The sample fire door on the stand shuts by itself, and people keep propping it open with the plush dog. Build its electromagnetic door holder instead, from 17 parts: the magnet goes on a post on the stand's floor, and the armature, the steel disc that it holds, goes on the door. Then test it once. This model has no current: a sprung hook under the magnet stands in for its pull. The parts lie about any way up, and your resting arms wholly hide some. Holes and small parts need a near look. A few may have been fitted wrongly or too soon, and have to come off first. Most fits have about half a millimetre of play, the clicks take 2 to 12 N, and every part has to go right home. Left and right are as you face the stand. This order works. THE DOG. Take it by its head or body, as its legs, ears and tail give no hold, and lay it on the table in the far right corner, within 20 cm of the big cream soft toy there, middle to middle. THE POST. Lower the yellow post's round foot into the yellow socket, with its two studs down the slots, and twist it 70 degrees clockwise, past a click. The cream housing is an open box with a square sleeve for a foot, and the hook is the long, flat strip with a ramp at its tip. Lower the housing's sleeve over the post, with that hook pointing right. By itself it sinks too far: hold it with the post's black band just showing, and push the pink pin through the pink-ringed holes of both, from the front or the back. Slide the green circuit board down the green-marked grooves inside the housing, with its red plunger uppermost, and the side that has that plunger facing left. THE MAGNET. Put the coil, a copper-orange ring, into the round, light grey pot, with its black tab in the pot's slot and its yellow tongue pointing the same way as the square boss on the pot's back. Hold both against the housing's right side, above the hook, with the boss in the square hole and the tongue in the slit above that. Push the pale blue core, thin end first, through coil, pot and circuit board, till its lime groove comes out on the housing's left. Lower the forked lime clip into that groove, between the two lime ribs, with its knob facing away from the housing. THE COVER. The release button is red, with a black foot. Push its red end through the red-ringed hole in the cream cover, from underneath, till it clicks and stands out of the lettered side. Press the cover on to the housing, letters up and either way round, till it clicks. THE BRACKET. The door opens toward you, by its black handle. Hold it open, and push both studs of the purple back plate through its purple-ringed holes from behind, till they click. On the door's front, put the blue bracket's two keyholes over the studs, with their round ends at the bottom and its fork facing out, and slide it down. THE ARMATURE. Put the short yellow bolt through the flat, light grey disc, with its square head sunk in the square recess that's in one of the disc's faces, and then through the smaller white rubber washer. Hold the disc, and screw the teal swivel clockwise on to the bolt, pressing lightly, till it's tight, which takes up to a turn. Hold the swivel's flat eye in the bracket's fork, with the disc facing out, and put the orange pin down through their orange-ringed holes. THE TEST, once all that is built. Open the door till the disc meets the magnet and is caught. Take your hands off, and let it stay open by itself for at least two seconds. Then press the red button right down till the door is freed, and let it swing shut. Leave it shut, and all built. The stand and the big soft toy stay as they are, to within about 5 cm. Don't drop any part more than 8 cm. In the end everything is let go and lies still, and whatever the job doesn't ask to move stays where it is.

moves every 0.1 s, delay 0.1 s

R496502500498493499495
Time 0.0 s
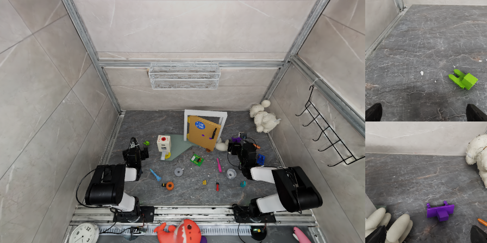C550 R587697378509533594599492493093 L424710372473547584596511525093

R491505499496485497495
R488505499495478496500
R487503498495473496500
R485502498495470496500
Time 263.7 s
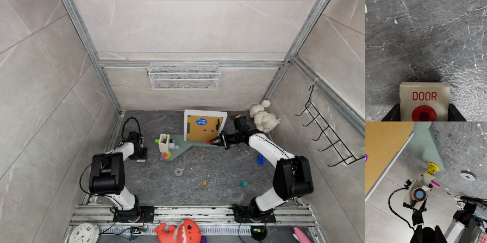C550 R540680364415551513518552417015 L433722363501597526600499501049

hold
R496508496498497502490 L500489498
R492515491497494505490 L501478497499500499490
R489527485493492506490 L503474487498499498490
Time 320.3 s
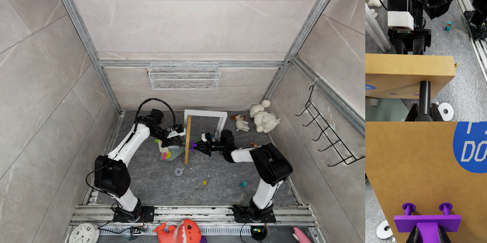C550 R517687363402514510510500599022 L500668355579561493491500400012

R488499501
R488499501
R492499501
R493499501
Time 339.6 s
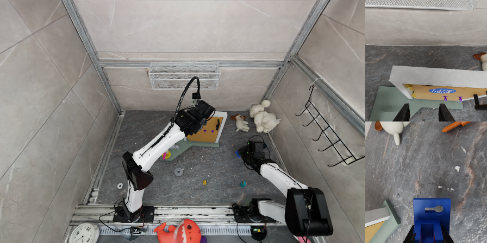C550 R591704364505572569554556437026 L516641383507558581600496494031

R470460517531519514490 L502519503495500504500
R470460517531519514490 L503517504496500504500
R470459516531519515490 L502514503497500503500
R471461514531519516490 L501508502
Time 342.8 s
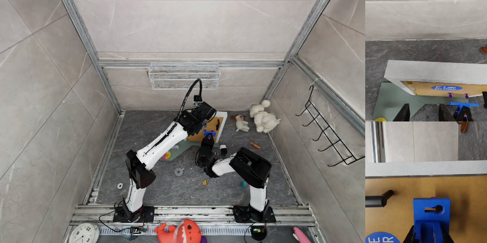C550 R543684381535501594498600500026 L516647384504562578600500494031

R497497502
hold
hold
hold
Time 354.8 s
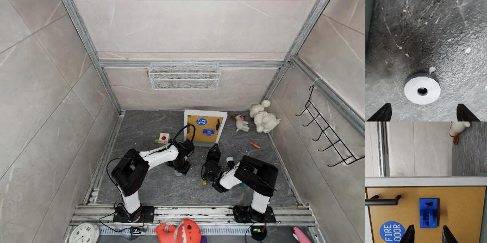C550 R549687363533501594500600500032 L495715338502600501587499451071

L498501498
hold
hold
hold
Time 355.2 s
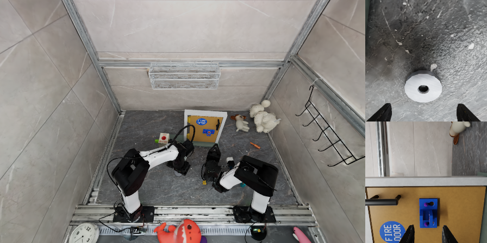C550 R549687363533501594500600500032 L494716338501600499587499451071

hold
L501502502
L501505503502501500500
L501509504
L501512505
L501514506
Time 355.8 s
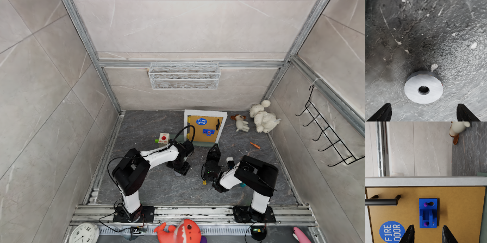C550 R549687363533501594500600499032 L494717337500600499587499451071

L502513506503500499500
L503509506503500499500
L503508505503500499500
L503508505
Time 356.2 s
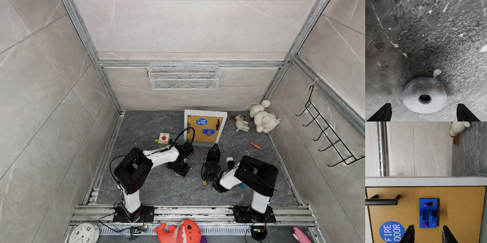C550 R549687363533501594500600499032 L493721337500600498587499450071

L502509503
L502510503502500500500
L502509503
L503506503
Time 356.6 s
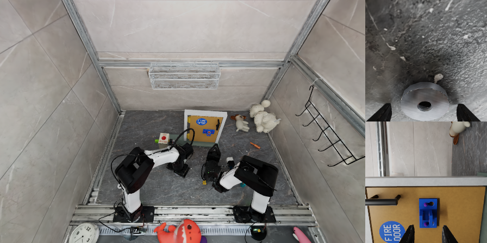C550 R549687363533501594500600499032 L493723337500600498587499450071

L502504503
L503502504
L503501504
L503501503
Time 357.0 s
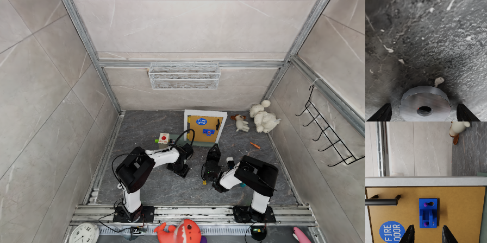C550 R549687363533501594500600499032 L493724337500600498587499450071

L502501503
L502501503
L501501502
hold
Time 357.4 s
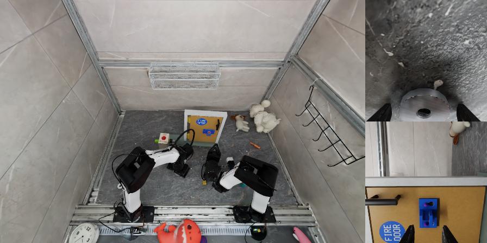C550 R549687363533501594500600499032 L494724338501600500587499451071

hold
hold
L499500500499500500460
L499500500499500500460
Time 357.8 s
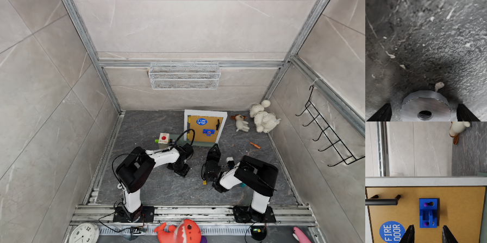C550 R549687363533501594500600499032 L494725338500600500587500451063

L500500500499500500460
L500500499499501500460
L500500499499500500460
L500500499499500500460
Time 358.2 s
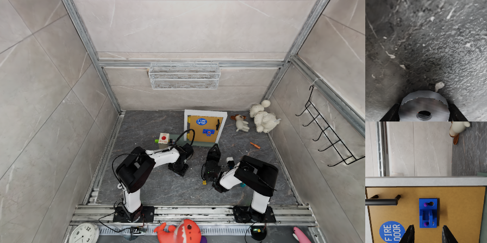C550 R549687363533501594500600499032 L494725338500600500587500451052

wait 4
R515500503500506501500
R530500505501511501500
R529500505501510501500
R536501504500512501500
R540501502500513500500
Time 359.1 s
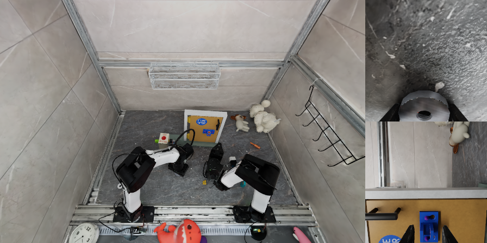C550 R555687365540500592499600500032 L494725338500600500587500450052

R541501502500513500500
R545503502500515500500 L499491498
R545502503500515500500 L498483498
R543500502501514501500 L498478498499500501490
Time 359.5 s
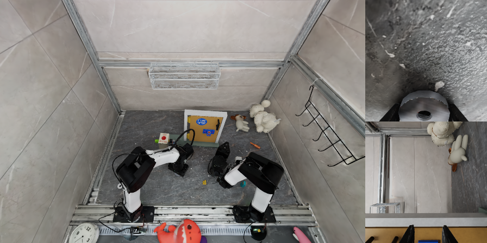C550 R567687366552501586500600499032 L493724338499600499587500450052

R544500503501513501500 L506472497501499500490
R544500504501513501500 L513467495502498499490
R538500505501511500500 L514469494503497498490
R538501507500511500500 L521471490503497498490
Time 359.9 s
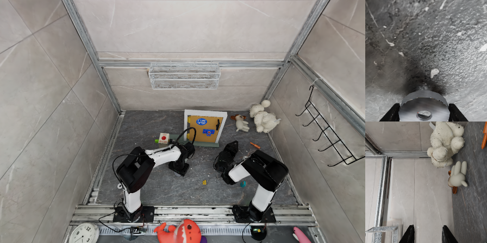C550 R582687368565501576500600499032 L494720336497600496587501450052

R538501509500511500500 L527473489503497499490
R535502511499510500500 L529475490504497499490
R535502509499511500500 L533477489504498499490
R536503507499511499500 L531482487502498501490
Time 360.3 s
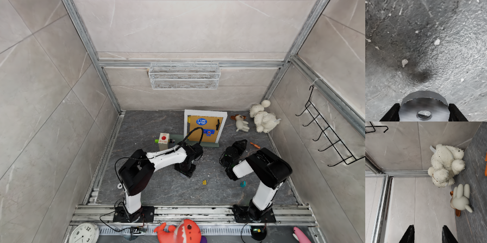C550 R595687370575501566499600500032 L504713332499600498586500449052

R537504505499512499500 L530484487502498501490
R533505503499511500500 L532482488503499501490
R526504503500509500500 L533481488503499500490
R522504502500508500500 L533481489503499500490
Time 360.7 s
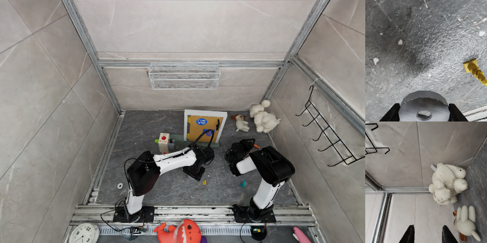C550 R607686370583500555499600501032 L516709327498600498585501447052

R515505502499505500500 L534483490503499499490
R508506502 L531486491504499499490
R502506503 L528489494504499498490
R501506503 L517492497503499499490
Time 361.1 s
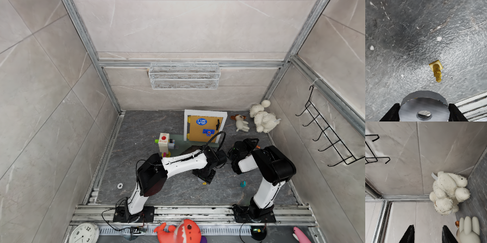C550 R611686370586500551499600501032 L528705322500600500583500445052

R500506503 L510500502503499499490
R500506503 L506505504503499499490
R501505502 L506508505503499498490
R501504501 L508509506503499497490
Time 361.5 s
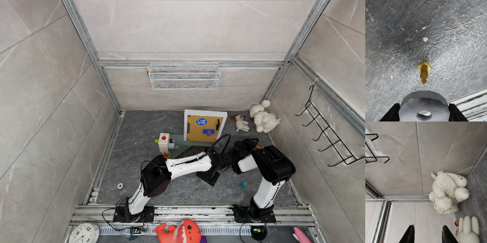C550 R611686371586500551499600501032 L531706320499600499582500443052

R501502501 L507507506504499497490
L505507505503499497490
L503507505503500498490
L502508505503500498490
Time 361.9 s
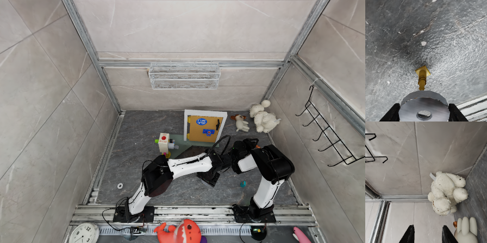C550 R611687371586501551499600500032 L532709321500600500582500443052

L503508506502500498490
L502507505502500498490
L503504505502500498490
L503501505503500498490
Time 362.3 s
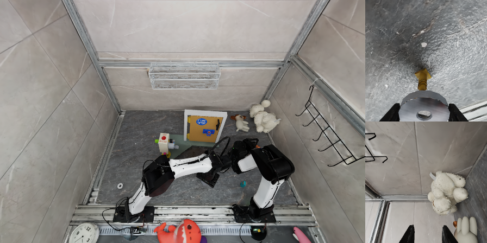C550 R611687371586501551499600500032 L532712321499600499582500443052

L503499505503500497490
L503499505503500497490
L502499505502500498490
L503497505502500498490
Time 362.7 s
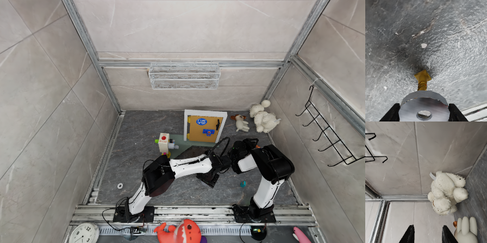C550 R611687371586501551499600500032 L532713321500600500582500443052

L502496505502500498490
L502496504
L501496504
L500496503
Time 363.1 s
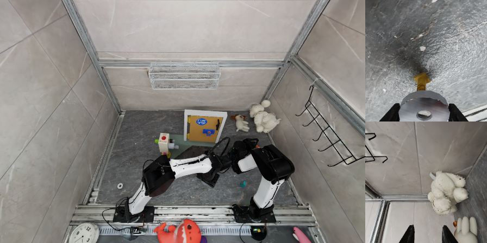C550 R611687371586501551499600500032 L533713321501600500582499443052

L500496502
L500496501
L500496500
L500497500
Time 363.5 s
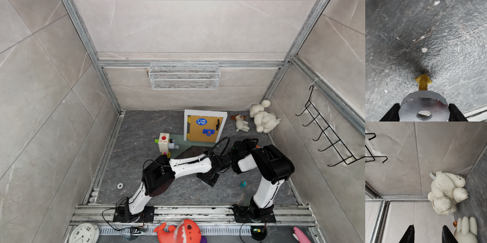C550 R611687371586501551499600500032 L532713322501600501582500443052

L500497500
L500497500
L500497500
L500497500
L500498500
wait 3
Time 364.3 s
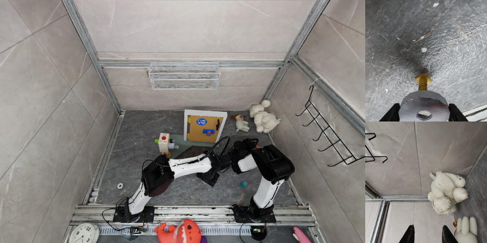C550 R611687371586501551499600500032 L533712322502600501582499443052

hold
L500501500500504500490
L499501500500509501490
L499502500501515501490
L499502500501519501490
L499503500501523501490
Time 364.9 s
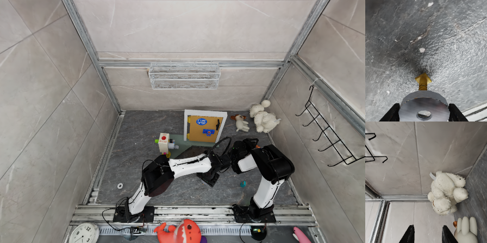C550 R611687371586501551499600500032 L533712322502600501577500437052

L499504500500525501490
L499504501500526501490
L499504501500526501490
L499505501500526500490
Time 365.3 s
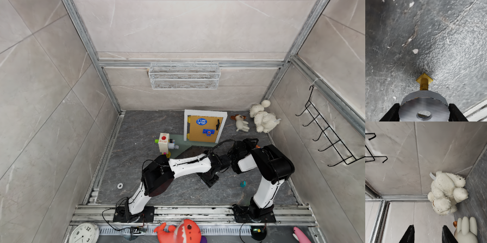C550 R611687371586501551499600500032 L532712322501600501561501421052

L499505500500526500490
L500507499500522500490
L502506500501519500490
L502508499500513500490
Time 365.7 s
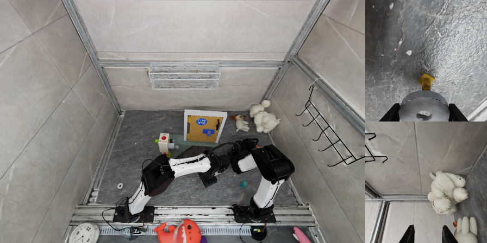C550 R611687371586501551499600500032 L531713323500600501541501409052

L502510500500509500490
L501510499500505500490
L501510499500503500490
L502511499
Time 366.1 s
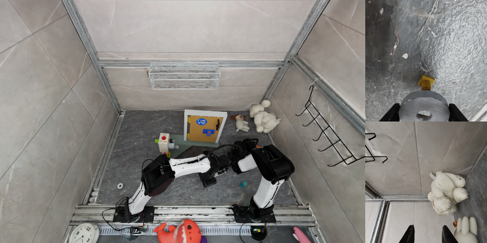C550 R611687371586501551499600500032 L531715323500600501533501406052

L502509499
L502508499
L501507499
L501507499
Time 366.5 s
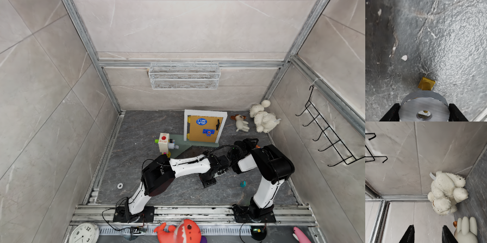C550 R611687371586501551499600500032 L532715323501600502532501405052

L501507499
L501506499
L500506498
L500506498
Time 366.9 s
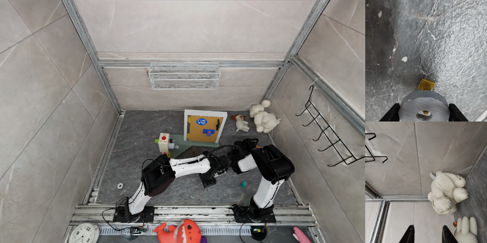C550 R611687371586501551499600500032 L532716323502600502532501405052

L499505498
L500505498
L500504499
L500504499
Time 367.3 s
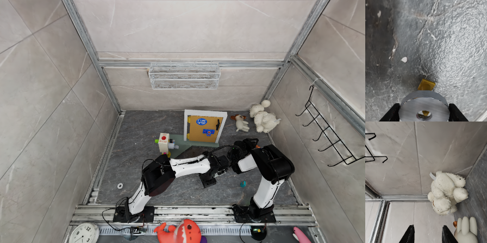C550 R611687371586501551499600500032 L532716323501600502532501405052

L500502500
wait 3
L501500499
L502500498499501499490
L502501497
L502502497499502499490
L502502497
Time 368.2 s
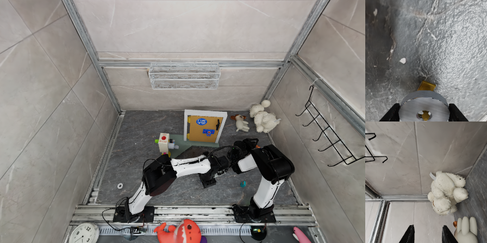C550 R611687371586501551499600500032 L532717323501600502532501405052

L501502497
L500502497
L500502497
L500502497
L500501497
L500501498
L500501498
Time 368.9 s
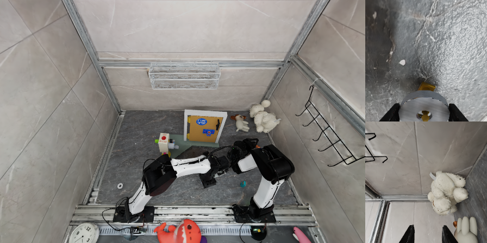C550 R611687371586501551499600500032 L532717323501600502531501405052

hold
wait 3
L499501501
L499502502
L499503502
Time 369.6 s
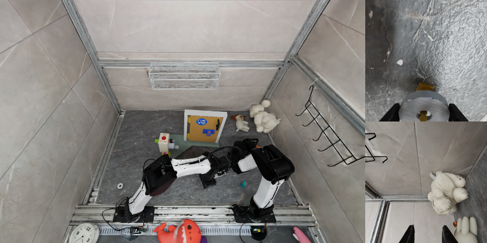C550 R611687371586501551499600500032 L532718322501600501531501405052

L500503502
L500503501
L500503501
L500503501
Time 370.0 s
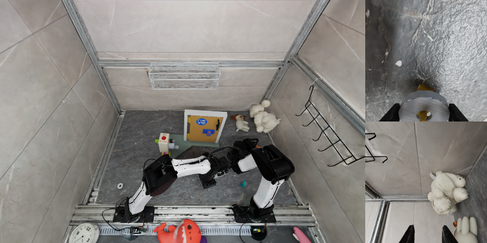C550 R611687371586501551499600500032 L532719322501600501530501405052

L500504502
L500506501
L500508501
L500500500
hold
L500499500
L500498500
L499497500
L499497500
L500496501
L500495501
L500495501
L501497503
L503499506500499498490
L503499504
L505498500
L503498498
L502498498
L501499501
L500499502
L499499503
L499499503
L500499503
L500499503
L502499502
L503498501
L502498500
L502498499
L502499499
L502499500
L501499501
L501498501
L501499501
L502499500
L502499500
L502499500
L502499500
L501496501
L500494502
L500492503501500499490
L499490504
L499490503
L499490503
L499490503
L500490503
L500490504
L500490504
L501491504
L501491503
L501492502
L501494501
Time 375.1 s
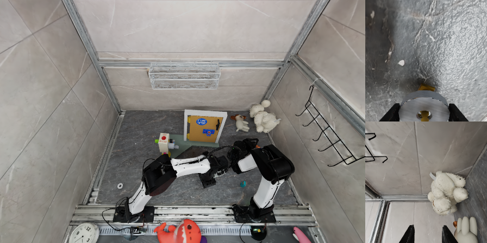C550 R611687371586501551499600500032 L532717323502600501530500405052

L500497501
hold
hold
hold
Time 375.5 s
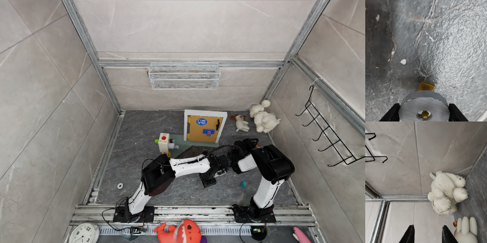C550 R611687371586501551499600500032 L533716323503600501530500405052

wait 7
L499503499
L499505499499500501490
L498507498
L498508497
L498508497
L498508497
L497508497
L497508497
L497508497
L497508496
L497507497
L498506497
L500504498
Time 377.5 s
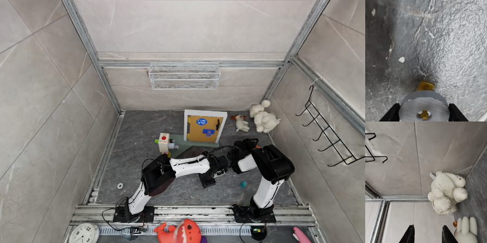C550 R611687371586501551499600500032 L531717323502600501530500405052

L501503499
L501502499
L500502499
L500502499
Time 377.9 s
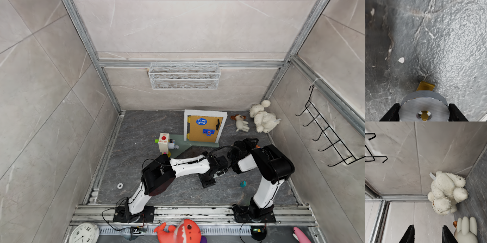C550 R611687371586501551499600500032 L532717323502600501530500405052

L500502500
L499502500
L499502500
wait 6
L500501500
L501502500500501500490
L501503500
L501504500
L500504500
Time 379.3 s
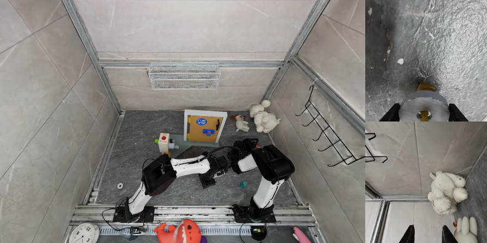C550 R611687371586501551499600500032 L532718323501600501530500405052

L500505500
L500506500
L500500500
hold
L500499500
L500498500
L500497500
L500497500
L501499501
L503501503
L503501501
L504501498
L503501497
L502501498
L500501499
L498501500
L498501501
L498501502
L498501502
L499501502
L501501501
L502501500
L502501499
L501501498
L501501499
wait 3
L500499500
L500497501
L500495501
L500493501
L501493501
L501493501
L501493501
L501493501
L501493501
L502493501
L502494501
L501496500
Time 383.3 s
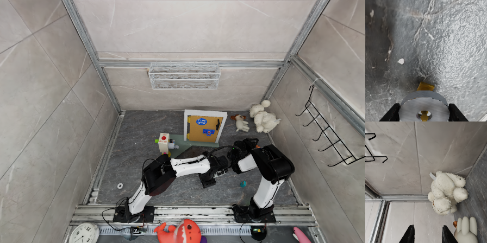C550 R611687371586501551499600500032 L532717323502600501530500405052

hold
hold
hold
hold
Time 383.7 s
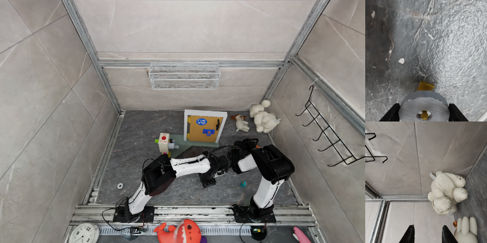C550 R611687371586501551499600500032 L532717323501600500529500404052

L500500500
L500501500
L500502500
L499503500500500499490
L499503500
L499503500
L499502499
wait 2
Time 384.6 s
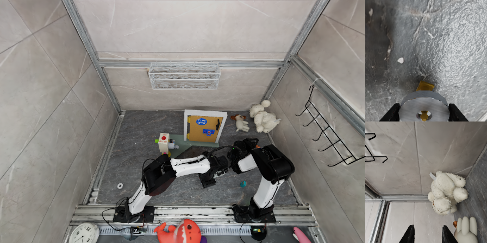C550 R611687371586501551499600500032 L531718322501600500529500404052

hold
L502498500
L501498500
L501498500
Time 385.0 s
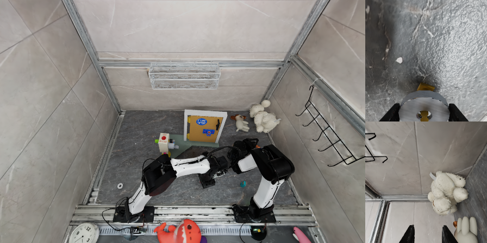C550 R611687371586501551499600500032 L531718322501600500529500404052

L500498500
L500498500
L500498500
hold
